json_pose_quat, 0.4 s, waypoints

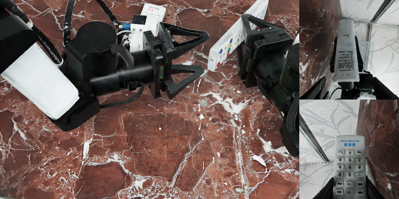R 393 -81 113, 86 49 -15, -17 -1 -99, 49. L 310 -5 133, 48 -88 -6, 15 2 99, 77. Camera -107 -4 700, 49 10 -87, 19 -98 0
{"right": {"position": [0.393, -0.081, 0.113], "rotation": [0.576, -0.640, 0.407, -0.305], "gripper": 0.049}, "left": {"position": [0.310, -0.005, 0.133], "rotation": [0.675, 0.690, 0.231, 0.122], "gripper": 0.077}}

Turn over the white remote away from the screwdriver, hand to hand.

{"right": {"gripper": 0.007}, "left": {"position": [0.323, -0.022, 0.126], "rotation": [0.670, 0.691, 0.245, 0.113], "gripper": 0.076}}
